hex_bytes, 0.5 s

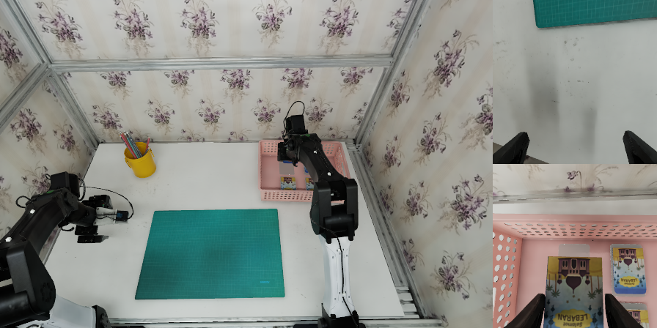R 163 778 700, 1 83 56, 100 1 -4, 56. L -449 790 425, 13 94 31, 0 32 -95, 87. Camera 881, 0 76 64, 100 0 0

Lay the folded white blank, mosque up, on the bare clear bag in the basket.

73D7F59A38097F9801663800800800800800800000
